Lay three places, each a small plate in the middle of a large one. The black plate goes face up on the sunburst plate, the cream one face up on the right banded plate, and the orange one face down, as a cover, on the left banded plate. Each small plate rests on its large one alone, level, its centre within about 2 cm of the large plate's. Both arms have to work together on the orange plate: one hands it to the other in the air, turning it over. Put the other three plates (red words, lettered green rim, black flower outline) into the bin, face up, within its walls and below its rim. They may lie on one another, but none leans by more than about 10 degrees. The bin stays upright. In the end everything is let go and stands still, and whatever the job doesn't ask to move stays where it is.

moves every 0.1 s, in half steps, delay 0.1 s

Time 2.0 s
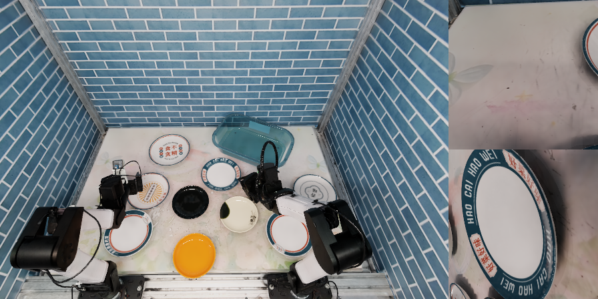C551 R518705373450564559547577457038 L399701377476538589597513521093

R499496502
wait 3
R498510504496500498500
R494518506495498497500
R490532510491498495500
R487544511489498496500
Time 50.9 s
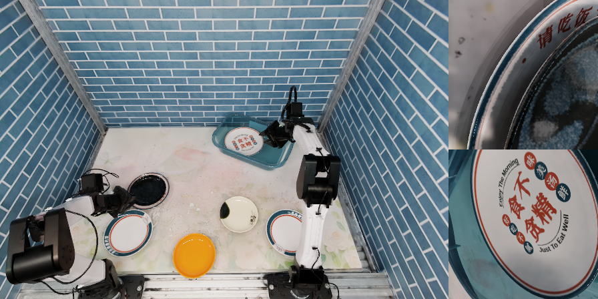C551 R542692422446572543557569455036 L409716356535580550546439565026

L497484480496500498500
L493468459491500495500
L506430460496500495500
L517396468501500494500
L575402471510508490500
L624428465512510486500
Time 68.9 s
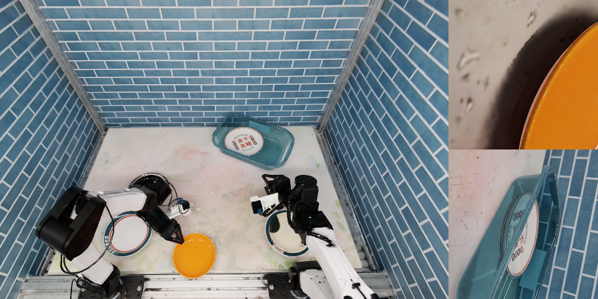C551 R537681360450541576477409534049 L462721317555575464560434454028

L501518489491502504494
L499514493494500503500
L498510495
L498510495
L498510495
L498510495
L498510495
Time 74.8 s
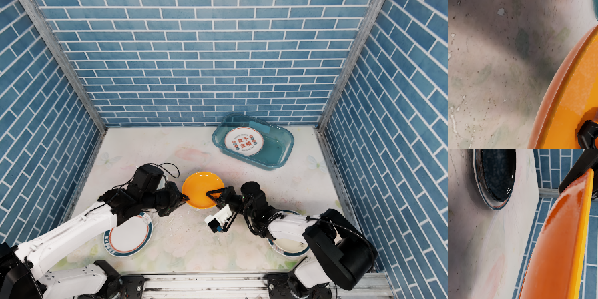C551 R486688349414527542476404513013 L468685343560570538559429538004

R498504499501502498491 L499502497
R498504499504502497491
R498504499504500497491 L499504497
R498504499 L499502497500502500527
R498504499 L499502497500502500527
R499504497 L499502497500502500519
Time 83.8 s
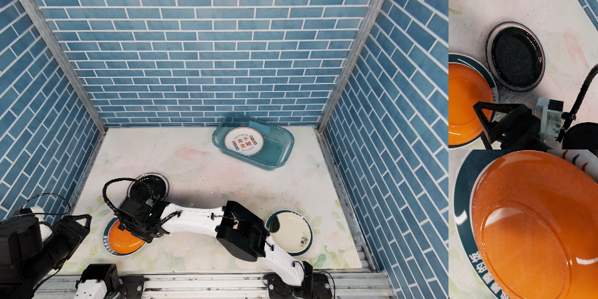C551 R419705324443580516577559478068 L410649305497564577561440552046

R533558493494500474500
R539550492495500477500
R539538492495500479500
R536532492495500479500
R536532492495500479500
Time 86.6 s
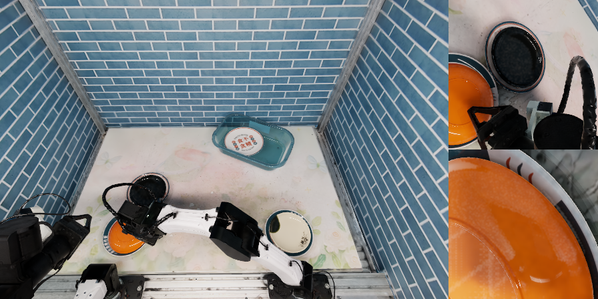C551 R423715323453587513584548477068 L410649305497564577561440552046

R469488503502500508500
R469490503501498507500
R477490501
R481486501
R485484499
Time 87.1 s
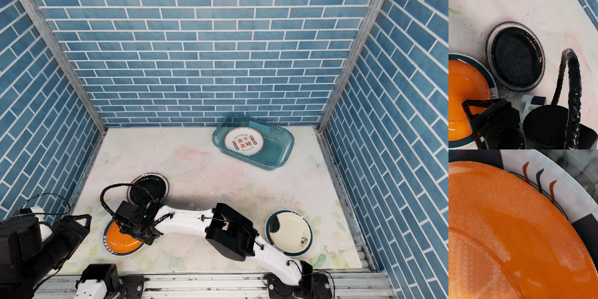C551 R419716324452587514583550477068 L410649305497564577561440552046

R488482498
R488482498
R488482498
R490484497
R496492495
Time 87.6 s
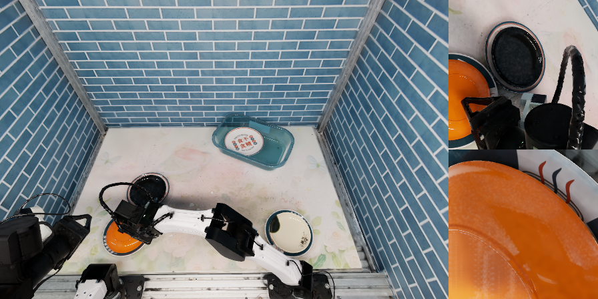C551 R418714324450585514582552477068 L410649305497564577561440552046

R500500496
R503502495
R502502496
hold
hold
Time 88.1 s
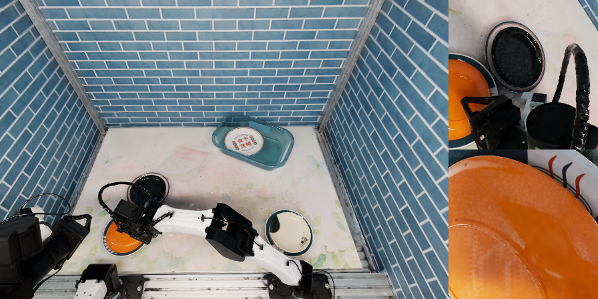C551 R418714323450586513583552478068 L410649305497564577561440552046

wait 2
R499484502503502504500
R497466501503502506500
R507442499504502509500
R518420496505502512500
R537398495504502514500
R545380493506502515500
R539386496505502516500
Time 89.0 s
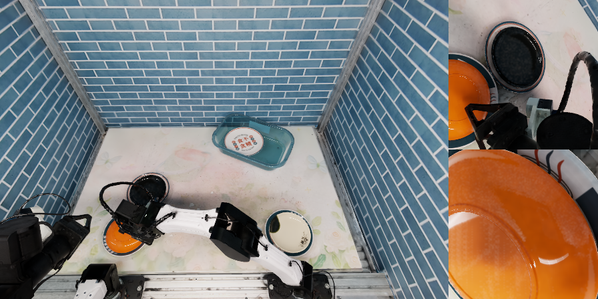C551 R422707321449585513582553478068 L410649305497564577561440552046

R531408497504502514500
R522446501502502508500
R515472501
R512480502
R510480503
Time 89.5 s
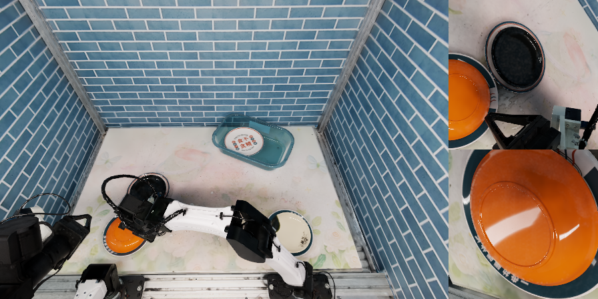C551 R425698321445582514580557479068 L410649305497564577561440552046

R510478503
R510478503
R507476504
R503474504
R500480504
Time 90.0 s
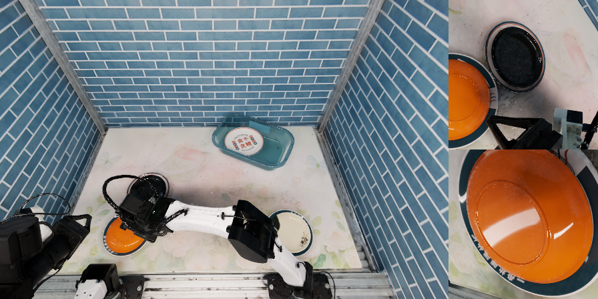C551 R426696320445582514579557479068 L410649305497564577561440552046

R500494504
R500504504
R500506504
R500506504
R499504502
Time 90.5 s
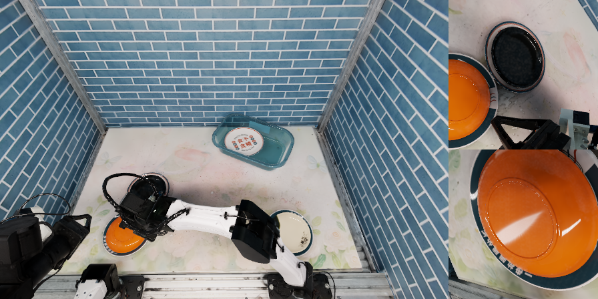C551 R426695320444581515579558479068 L410649305497564577561440552046

R499504502
hold
hold
hold
hold
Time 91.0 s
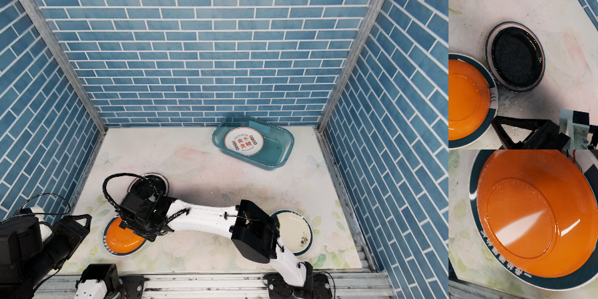C551 R426695320444581515579558479068 L410649305497564577561440552046

hold
hold
hold
hold
hold
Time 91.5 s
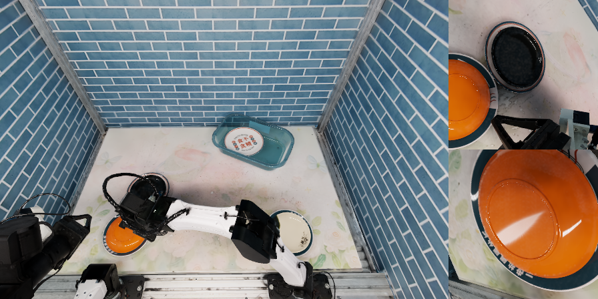C551 R426695321444581515579558479068 L410649305497564577561440552046

done
